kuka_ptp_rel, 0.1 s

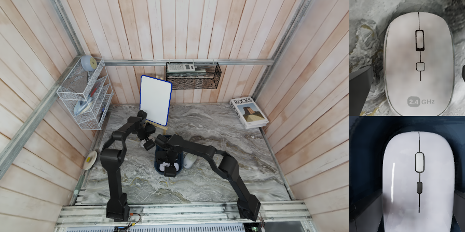R joints 54 128 101 -59 -12 -32, 229 75 30, -13 17 -98, 99 -4 -14, 53. L joints -9 119 85 -49 7 48, 402 220 23, 9 -14 -99, -84 -54 0, 79. Camera -111 50 901, 64 -1 -77, -2 -100 0

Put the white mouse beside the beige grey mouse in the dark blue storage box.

R: PTP_REL {A1 -0.02, A2 -0.16, A3 0.00, A4 -0.24, A5 -0.01, A6 -0.03}
R: GRIP(67.6)
L: PTP_REL {A1 0.07, A2 0.08, A3 0.32, A4 -0.43, A5 0.20, A6 0.06}
L: GRIP(43.9)
